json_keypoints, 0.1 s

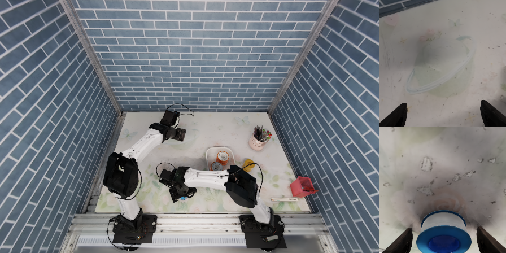R 133 77 17, 0 -1 -100, 40 -91 1, 77. L 440 125 155, 56 -19 -81, -31 -95 1, 92. Camera -115 50 901, 63 -1 -78, 0 -100 1
{"right": {"points": [134.0, 78.4, 137.1, 113.7, 121.5, 16.7, 153.0, 32.7, 17.4]}, "left": {"points": [372.4, 148.2, 252.1, 422.1, 72.0, 155.9, 457.3, 178.3, 155.1]}}

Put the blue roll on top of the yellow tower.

{"right": {"points": [134.0, 78.5, 137.0, 122.3, 102.1, 16.8, 144.5, 52.0, 17.3]}, "left": {"points": [372.4, 148.0, 252.1, 421.9, 71.6, 155.7, 457.3, 178.7, 155.0]}}
